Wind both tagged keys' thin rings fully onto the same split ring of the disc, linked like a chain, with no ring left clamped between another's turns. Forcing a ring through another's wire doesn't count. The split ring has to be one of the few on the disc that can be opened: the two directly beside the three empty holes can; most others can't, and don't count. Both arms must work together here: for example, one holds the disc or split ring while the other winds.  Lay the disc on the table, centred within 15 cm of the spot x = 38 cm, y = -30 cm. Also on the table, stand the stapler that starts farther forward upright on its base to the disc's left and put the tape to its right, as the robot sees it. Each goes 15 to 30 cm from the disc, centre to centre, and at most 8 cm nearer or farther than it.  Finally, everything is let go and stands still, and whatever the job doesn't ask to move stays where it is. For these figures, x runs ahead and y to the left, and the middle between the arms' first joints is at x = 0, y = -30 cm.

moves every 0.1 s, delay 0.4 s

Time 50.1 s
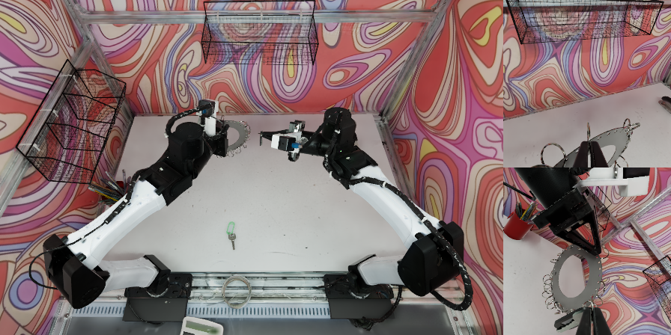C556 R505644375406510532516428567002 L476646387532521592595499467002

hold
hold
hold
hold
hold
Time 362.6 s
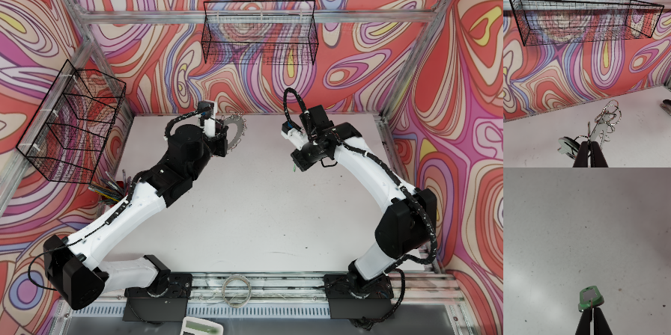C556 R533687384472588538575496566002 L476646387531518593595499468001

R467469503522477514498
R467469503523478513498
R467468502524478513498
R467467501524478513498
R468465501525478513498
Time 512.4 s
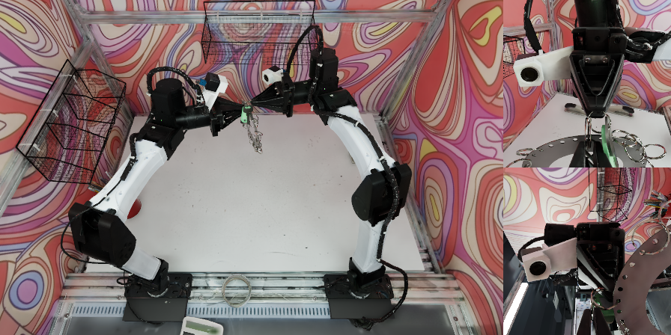C556 R498628387402503478503600497002 L493634387596509528528497404006

hold
hold
hold
hold
L500502500
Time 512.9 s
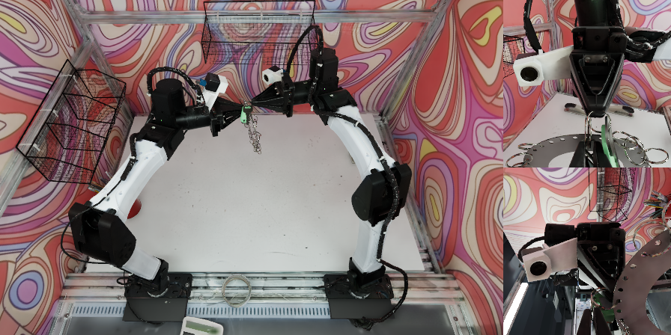C556 R498628387402503478503600497002 L493634387596509528528497404006

L500503500
L500503500
L500502500
hold
hold
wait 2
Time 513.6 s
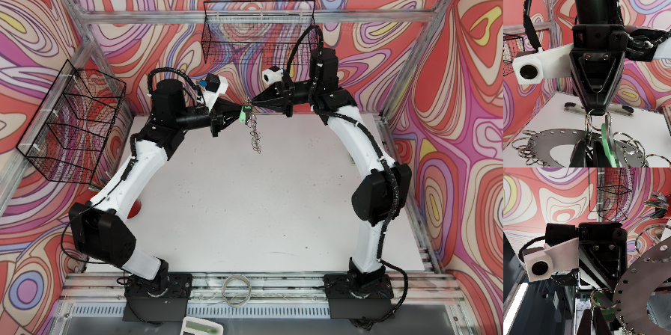C556 R498628387402503478503600497002 L493635387596509528528496404006

L499500500500500500495
L499500500500500500495
hold
hold
hold
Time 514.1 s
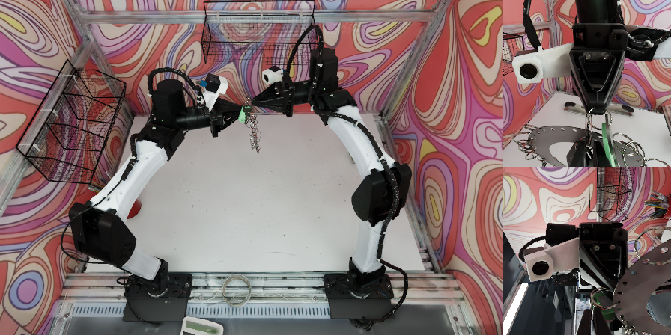C556 R498628387402503478503600497002 L493635387596509528528496404004

L500500499500500500507
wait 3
L500500500501500496500
L499500499503500491500
L499499499503500488500
R501498499 L499497499504500486500
R501496499 L499494500504501486500
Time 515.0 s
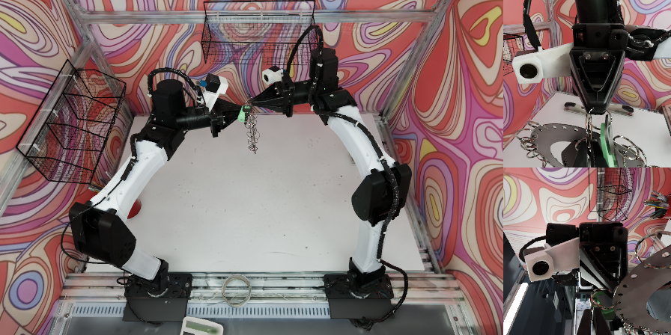C556 R498628387402503478503600497002 L493635387596509528528497404002

R501495499 L499493499504501485500
R501495499 L500492500504500485500
R501495500 L500491501505500485500
R503495501 L500490502506500484500
R503496501 L499490503507499484500
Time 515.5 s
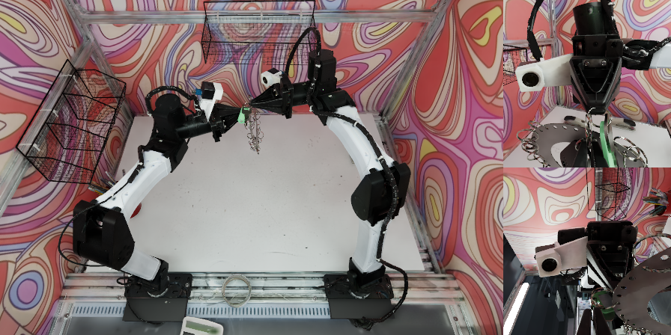C556 R498629387403503477504600495002 L493636387596494528528496404002

R503496501 L499490503507498484500
R503496501 L499489502507498483500
R502496501 L498489502507498483500
R502497500 L498488502507498483500
R501497500 L497488501507498483500
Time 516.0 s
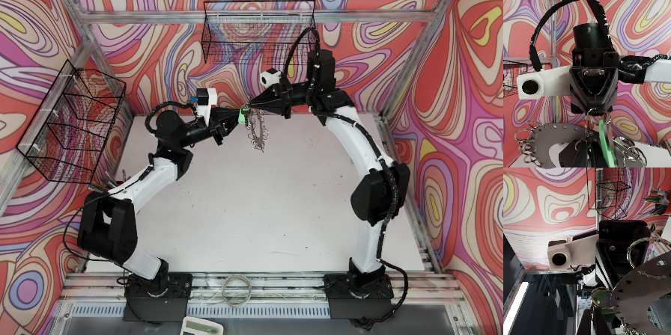C556 R497629386403503476504600496002 L494636386594477527526495404002

R501497499 L497487501507498482500
R500497499 L496488501506497486500
R500497498 L495488500505497490500
R500497498 L494488499505497493500
R500498498 L495489499505497494500
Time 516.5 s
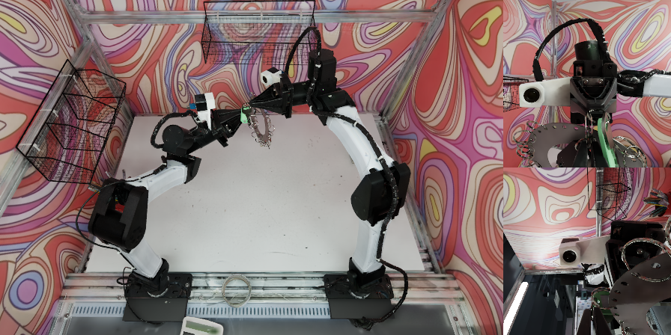C556 R498629387403503477504600496002 L495636387588461525525495403002

R500499498 L495490499505498495500
L496491499504498495500
L496491499504498496500
L496492500503498497500
L496493500503498498500
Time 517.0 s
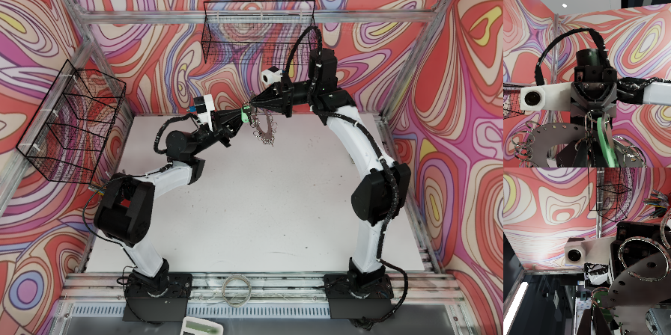C556 R498628387403503477503600497002 L495635387585455525525494403002

R500502501 L496494501502498498500
R500503502 L497494501
R500503502 L497495502
R500503502 L497495502
R500503501 L497495501
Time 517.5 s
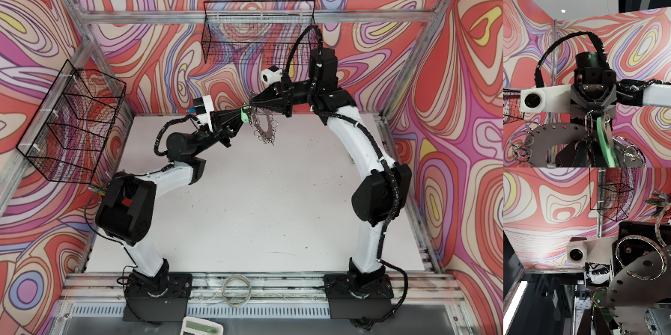C556 R498628386403502477503600498002 L495634387584452524525496403002

R500503501 L497495501
R500503501 L497495501
R500503501 L497495501
R500503501 L498495501
R500503501 L498496501
R500502501 L498496501
R500502501 L498496501
R500502501 L498496501
R500502500 L498496501
R500502500 L498496500
R500502501 L498496500
R500502501 L498496500
R500502500 L498496500
R500502500 L498496500
R500503500 L498497500
R500502500 L497495500
R500503500 L497494500
R500503500 L496493499
R500502500 L495492499
R500502500 L494491499
R500502500 L493490499
R500502500 L492488498
R500502500 L492487498
R500502500 L492487498
R500502500 L492487498
R500502500 L492487497
R500502500 L492487497
R500502499 L493488497
R500502499 L493488497
R500502499 L493488497503499498500
